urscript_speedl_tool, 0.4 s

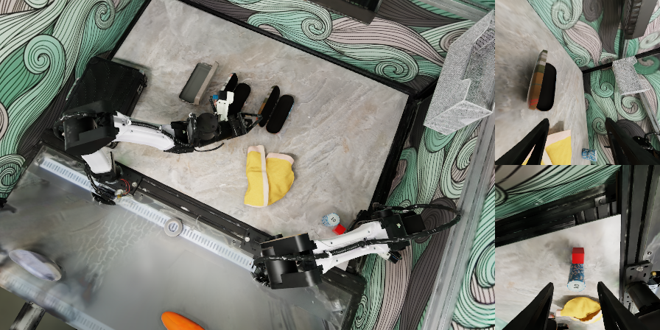R 310 895 21, 0 100 4, -64 3 -77, 60. L 16 863 361, 88 26 41, 36 -91 -21, 75. Camera 1010, 0 97 24, 100 0 0

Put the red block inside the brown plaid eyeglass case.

speedl(in_tool([-0.001, 0.001, 0.000, 0.00, 0.00, -0.01]), a=5) # right
rq_move(89) # right
speedl(in_tool([0.000, 0.000, 0.000, 0.00, 0.00, 0.00]), a=5) # left
rq_move(46) # left
